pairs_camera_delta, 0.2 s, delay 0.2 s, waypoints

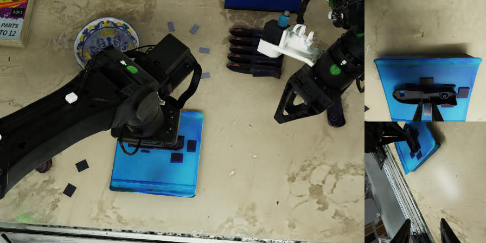R 163 -18 757, -53 56 64, 53 -36 76, 39. L -46 23 834, 11 30 95, 98 10 -15, 9. Camera 860, -4 -31 -95

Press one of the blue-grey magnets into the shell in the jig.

R: position x=+0 y=+0 z=+0 rotation rx=-0.3 ry=-0.1 rz=+0.1 grip=-1 | L: position x=-3 y=+4 z=+7 rotation rx=-0.4 ry=-0.4 rz=-0.2 grip=-9
